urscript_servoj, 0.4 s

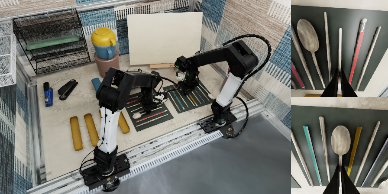R joints 14 85 45 -47 1 15, 230 -250 19, 4 0 -100, -2 -100 0, 5. L joints -54 111 75 -51 1 34, 205 8 17, -1 -5 -100, -100 -2 1, 5. Camera -382 294 851, 61 -28 -74, -42 -91 0
servoj([0.2520, 1.4877, 0.7901, -0.8224, 0.0210, 0.2547]) # right
rq_move(241) # right
servoj([-0.9481, 1.9444, 1.3158, -0.8948, 0.0209, 0.5930]) # left
rq_move(241) # left

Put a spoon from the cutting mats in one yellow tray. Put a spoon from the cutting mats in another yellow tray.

servoj([0.4310, 1.4615, 0.9952, -1.0427, -0.0128, 0.4432]) # right
rq_move(255) # right
servoj([-0.8530, 1.7402, 1.2674, -1.0453, 0.0080, 0.4840]) # left
rq_move(255) # left
